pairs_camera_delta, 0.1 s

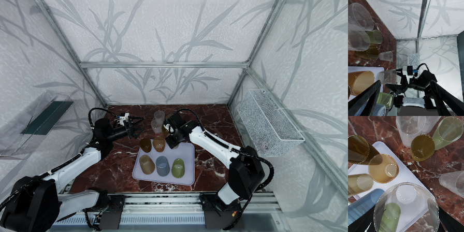R -1 143 725, -28 36 89, 76 -49 43, 82. L -176 48 662, 84 -32 43, 15 -63 -76, 95. Camera 799, 0 -64 -77

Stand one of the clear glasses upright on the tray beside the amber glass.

R: position x=+0 y=-6 z=-6 rotation rx=+4.2 ry=-0.3 rz=+1.7 grip=-12 | L: position x=-1 y=-14 z=-20 rotation rx=+2.1 ry=+2.1 rz=-5.1 grip=+1
